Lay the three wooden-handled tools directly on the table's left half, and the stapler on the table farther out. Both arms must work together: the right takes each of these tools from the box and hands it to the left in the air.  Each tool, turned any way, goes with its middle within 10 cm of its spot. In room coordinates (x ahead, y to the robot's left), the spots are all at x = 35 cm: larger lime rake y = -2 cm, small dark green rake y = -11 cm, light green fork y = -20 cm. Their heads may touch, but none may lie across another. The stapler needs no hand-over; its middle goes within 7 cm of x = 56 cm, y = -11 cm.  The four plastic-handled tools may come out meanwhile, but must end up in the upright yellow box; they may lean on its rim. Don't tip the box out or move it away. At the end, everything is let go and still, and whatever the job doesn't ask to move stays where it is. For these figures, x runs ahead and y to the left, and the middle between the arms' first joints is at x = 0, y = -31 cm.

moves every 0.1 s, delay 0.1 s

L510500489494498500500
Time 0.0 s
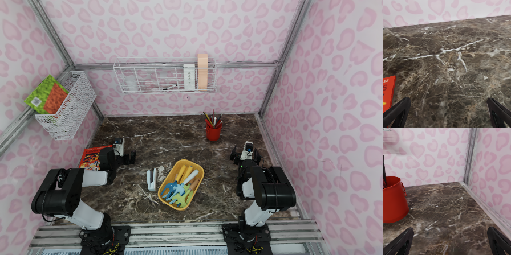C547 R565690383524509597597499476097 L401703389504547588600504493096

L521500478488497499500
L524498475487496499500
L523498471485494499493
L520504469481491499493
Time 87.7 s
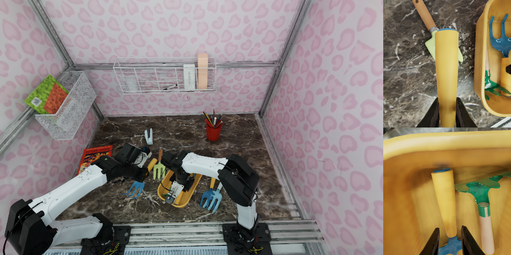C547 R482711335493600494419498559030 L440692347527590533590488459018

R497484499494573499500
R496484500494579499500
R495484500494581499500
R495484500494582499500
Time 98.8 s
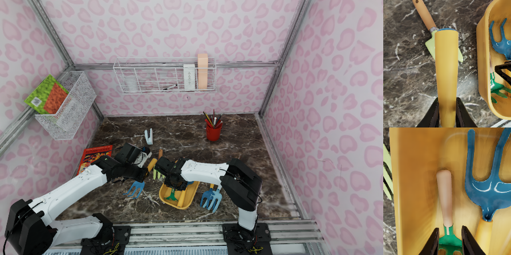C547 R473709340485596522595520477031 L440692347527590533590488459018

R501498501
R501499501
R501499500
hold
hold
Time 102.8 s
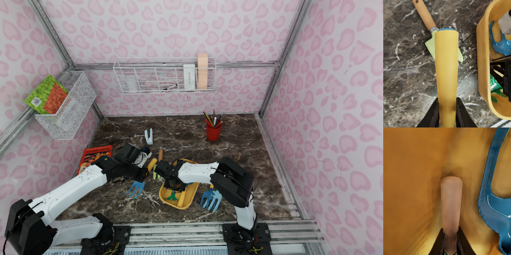C547 R472719342485596523597518486016 L440692347527590533590488459018

R501491499
R501482499
R500465499
R499449500
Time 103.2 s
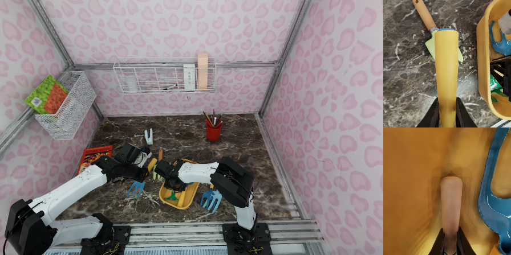C547 R472718342486597522597517486016 L440692347527590533590488459018

R495433500
R493423500502499504490
R496438499502499504490
R499459497501499503490
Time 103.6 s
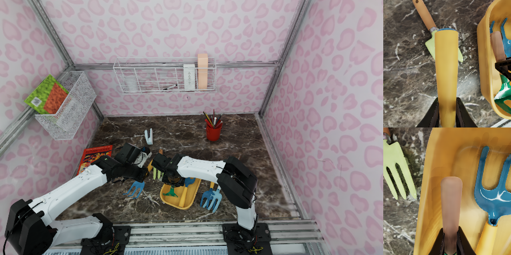C547 R471703344486596523597517485016 L440692347527590533590488459018

R502476495
R500481496
R496480499502499504490
R494479500502499505490
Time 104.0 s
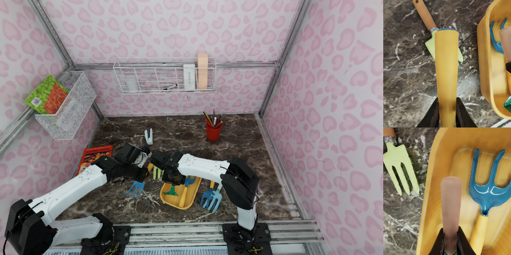C547 R473702342490597521598514485016 L440692347527590533590488459018

R493480500502499505490
R493483500502499505490
R496490500501500503490
R498498499
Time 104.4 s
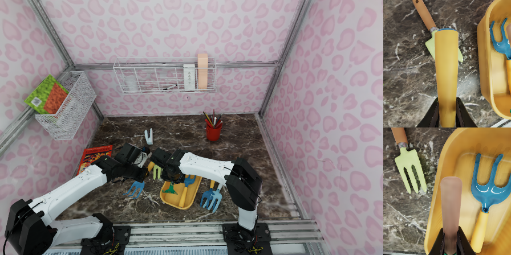C547 R472697343485596523597518486016 L440692347527590533590488459018

hold
R499502500
R499502500
R499502500
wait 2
R500502500
R500502500
R500502500
R511494505500500501490 L515502501501498501490
R523487509500500502490 L529503502501497502490
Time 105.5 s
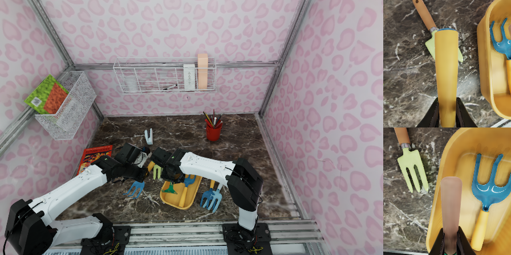C547 R471696343485596523597519486016 L440692347527590533590488459018

R532481511500499503490 L540504504501496502490
R538480512501498507490 L544501508502493502490
R536484509501495511490 L542499511503490502490
R531490507500494513490 L541499510503490502490
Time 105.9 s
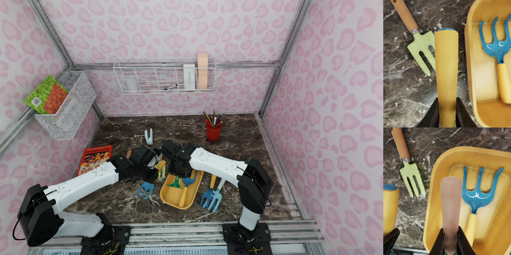C547 R480691348481595523596524483016 L452694346523592531591491459018

R525491509501493515490 L541501510503490502490
R519490511502492517490 L540502509503490502490
R517490511503492518490 L539502508503490502490
R518488511503492520490 L539506507503490503490
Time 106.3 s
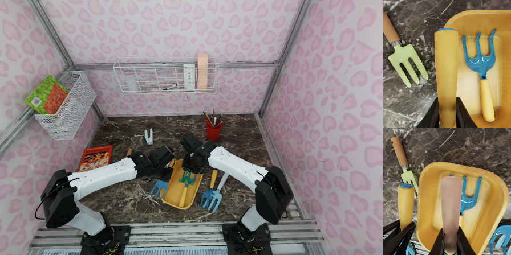C547 R491689351468592521592535483016 L467695348519592533593494464018

R520486512503491521490 L538510506502490503490
R515487509504491519490 L528512504502492504490
R517486510504490521490 L513522502501493504490
R517486509505490522490 L501527502501495503490
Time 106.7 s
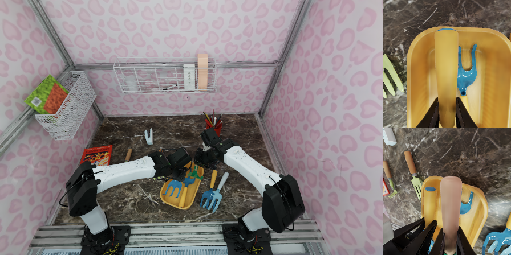C547 R501686357451585521584552484016 L480699349516592535595495470018

R513487507504491519490 L497524502502496502490
R511487505505491517490 L496526501502498502490
R506487503505490516490 L496525501501498502490
R507488502505491516490 L497524501
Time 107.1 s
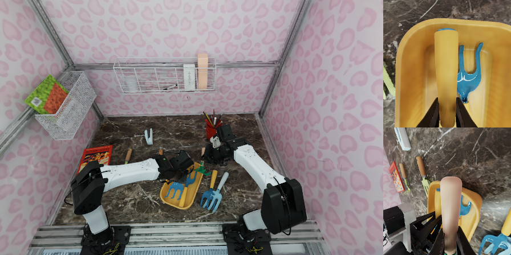C547 R507683361440577521576564485016 L480704350515592535596495472018

R508491502504492514490 L497523501501499503490
R504494500503492512490 L497520501501499503490
R500498497502493508490 L497518501
R497499495501494506490 L496517500
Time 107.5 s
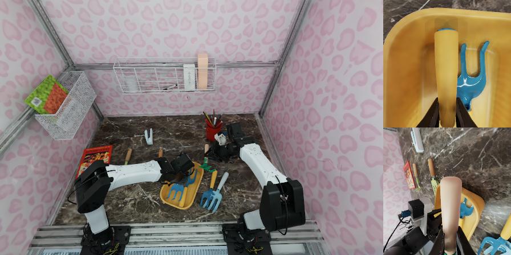C547 R511680363431569522568572489016 L481709350515592535596495472018

R496499495501495504490 L494517500501499503490
R497500496501496503490 L494517499501499503490
R497500496501497503490 L494516499501499503490
R498500497501497503490 L494515499501499503490
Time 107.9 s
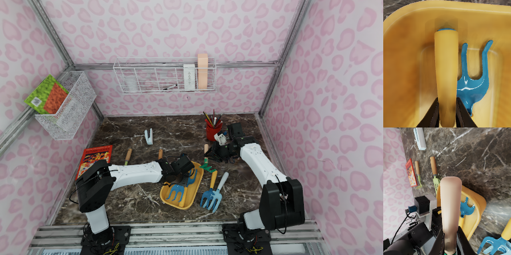C547 R510680363429567520567574492016 L481712350515592536596495472018

R498501497500498502490 L494513500501499503519
R499502498 L494511499501499503519
R499502499 L494510499501499503516
L493511498500499504500
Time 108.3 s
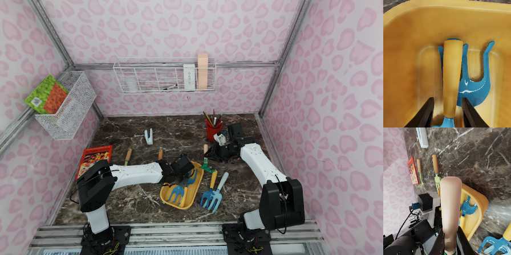C547 R510680362427566519566575493016 L481712351516592537596494472035

L492511497500499505500
L491511497500499505500
L492510497500500504500
L494507497
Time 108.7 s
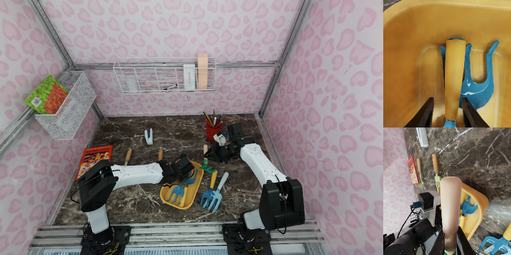C547 R510680362427566519566575493016 L480714350513592537596497473035

L498503499
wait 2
L497486495
L496472491
L495469491
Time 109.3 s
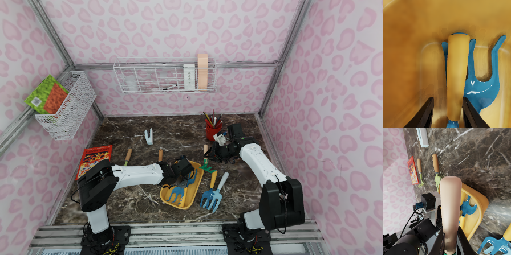C547 R510680362427566519566575493016 L479715349512592537596499472035

L497455497500499498500
L499446505500498496500
L500440508500498496500
L499452506500499496500
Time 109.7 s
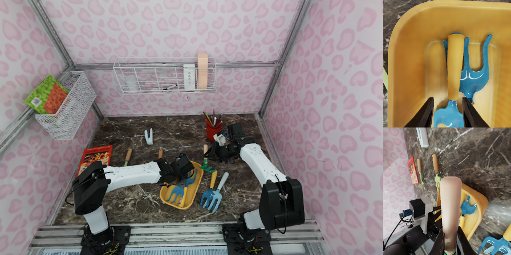C547 R510680362427566519566575493016 L479705348512592537596499472035

L484462506497497491500
L470469507495496486500
L471473506494496485500
L471475506495497480500
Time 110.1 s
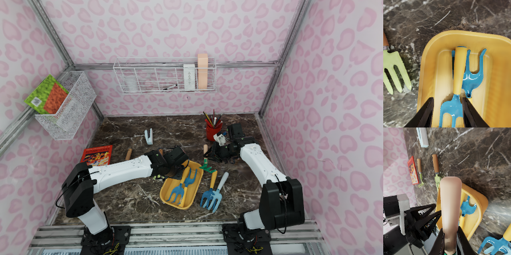C547 R510680362427566519566575493016 L471695353516592536598490480035

L474480505494498477500
L483486501495501480500
L482482506496500478500
L484479508498500474500
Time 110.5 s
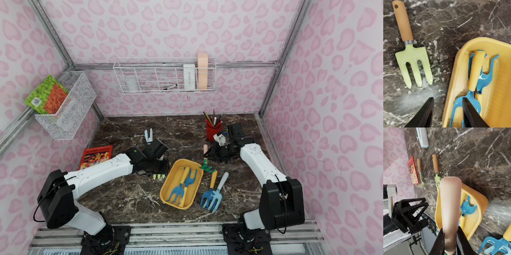C547 R510680362427566519566575493016 L461693355526591533597477488035

L488482504498501478500
L484478507499500476500
L485476508499502474500
L488480505499502477500
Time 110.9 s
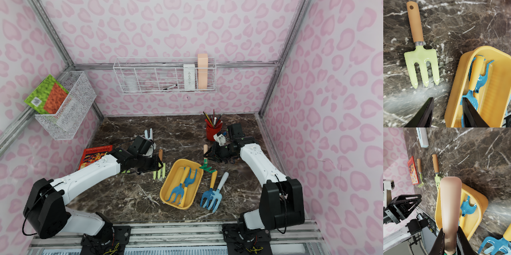C547 R510680362427566519566575493016 L452692357539586532592460496035

L484478506500501476500
L485476505501503474500
L488478504501503477500
R485500502500499506490 L489476506502503478500
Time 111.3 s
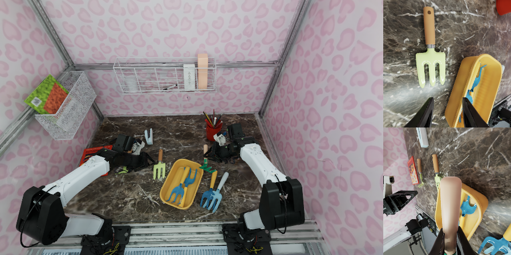C547 R510680362427566519566575493016 L441691360551580532583444506035

R470500504501498511490 L494476504503505477500
R461499505501497515490 L491476505503504477500
R454494506501496519490 L492478507503503476500
R452489510502497521490 L500479507503505475500
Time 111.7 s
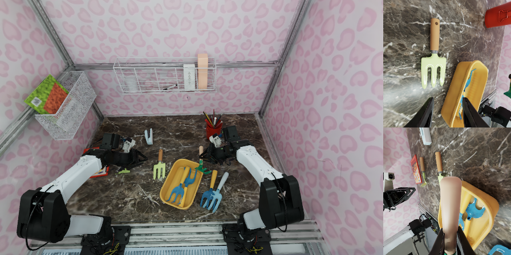C547 R503683362423561517561579492016 L434688363563571533572431511035

R452487510503497521490 L505480507503506475500
R451485510504497522490 L509479509504506475507
R451483511504497523490 L514476511506506474507
R453482511504497522490 L516476512506506475505
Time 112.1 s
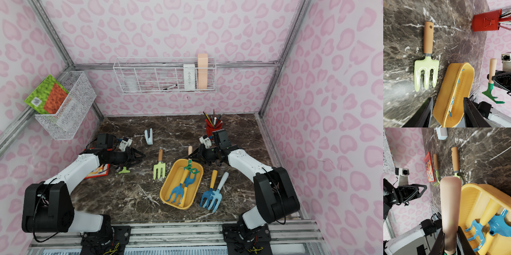C547 R487684364412546514545589492016 L434687366576557532556418513042

R452481511505497522490 L519475513506506474506
R451479511506497523490 L521474515506506474506
R453479509506497522490 L521473514507506475500
R453478509506497523490 L524472515507506475505
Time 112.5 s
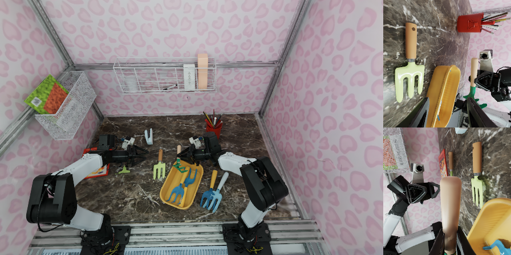C547 R473685366406531512530595491016 L438687371585541532539409513048

R454476509506497524490 L527470515508507474505
R456476509507497523490 L527470514509507475500
R470473508507499518490 L531471514509507479500
R483467508509500514490 L533469513510507483500
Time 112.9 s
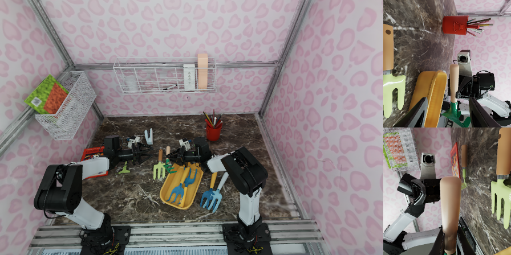C547 R460688366402516508515598489016 L445687376592524532521403514052

R493466507510501510490 L532469511511507486500
R495473507509501507490 L527472508510505490500
R496479505507501505490 L520475507509503493500
R496482505506501504490 L517477507509502495500
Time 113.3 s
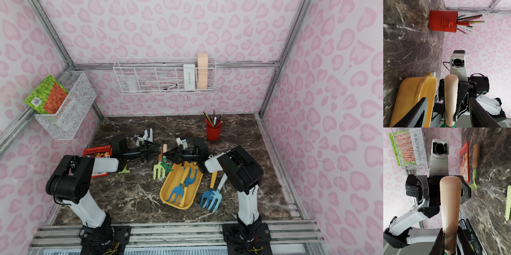C547 R459683367401510508510599492016 L454685378594516529513401512052

R497485504505501504490 L514479507509502496500
R498489502504501502490 L512482507508502497500
R499494500 L511482507508502498500
R499497500 L509483505507502498500
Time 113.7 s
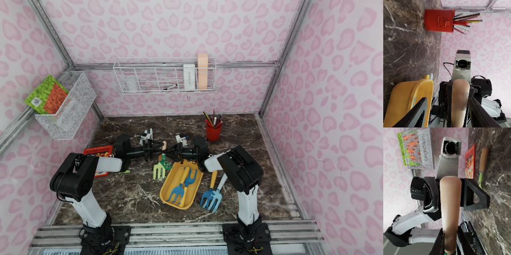C547 R458680368401507510507600496016 L458684379595514529511401510052

R500497499 L509483505507502498500
R500498500 L510485505507502498500
L509485504507502498500
L507484504507502498460
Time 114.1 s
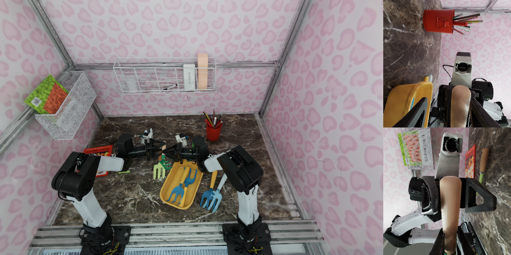C547 R458680368401507510506600496016 L460684380595514530511401510052

L504483503507502498460
R500496499 L502485502506502498465
R500493499503499502490 L501490500503502498482
R500494499503499502490 L501490500503503498482
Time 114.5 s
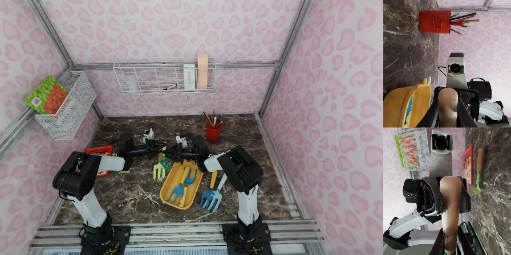C547 R458681369401509510508599494016 L461682381595512530511401507018

R500494499503499502490 L501490500503502498482
R500494499502499502490 L501491501503502499490
R500495499 L501492500503502499490
R500496499 L501493500502502499490
R500498498 L500495499
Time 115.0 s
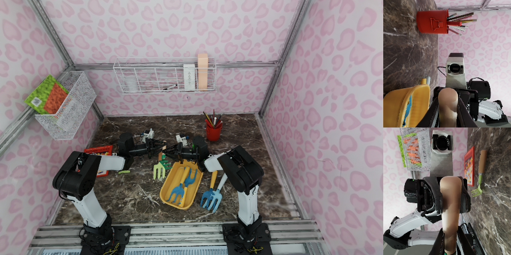C547 R458680369401507512507600496016 L461681382595511529510401505018

R500499498 L500497498
R499500497 L500498498
R499501497 L500499498
R499501497 L500499498
R500501497 L501499498
R500501498 L501499498
R499501497 L500499498
R500501498
R500501498
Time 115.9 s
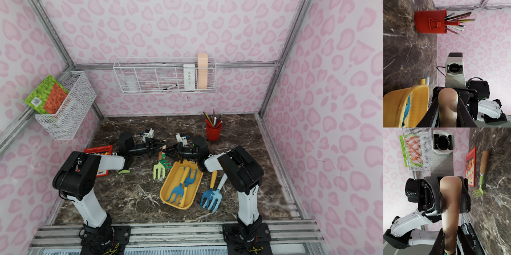C547 R458679369401506512506600496016 L461680382595511529510401504018

R500501498 L501500498
R500501498 L501500498
R500501498500499500523
R500501498500499500523
R500502499500500499519
R501507505498504498500 L499501503
R501509508497505497500 L498501504501497501490
